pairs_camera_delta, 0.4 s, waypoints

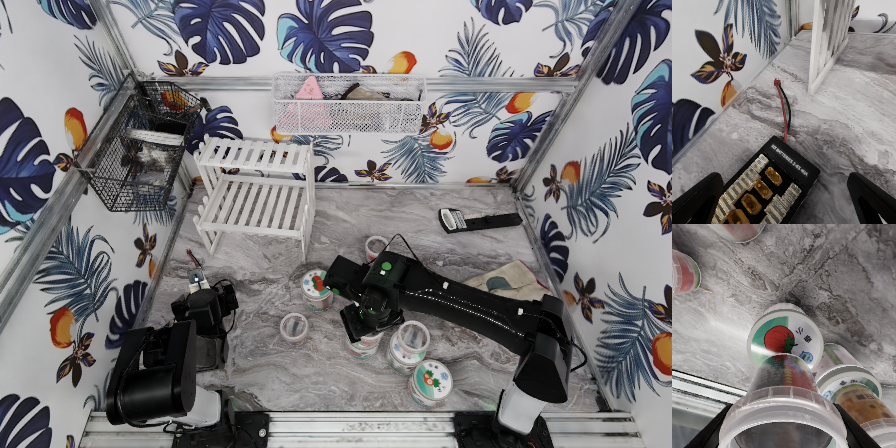R 71 223 761, -2 55 83, 93 -29 22, 70. L -347 180 919, -42 -36 83, 90 -27 34, 94. Camera 892, 0 -62 -78

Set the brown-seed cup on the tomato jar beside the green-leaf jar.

R: position x=-2 y=-7 z=+20 rotation rx=-0.1 ry=+0.1 rz=+0.0 grip=-4 | L: position x=+0 y=+0 z=+0
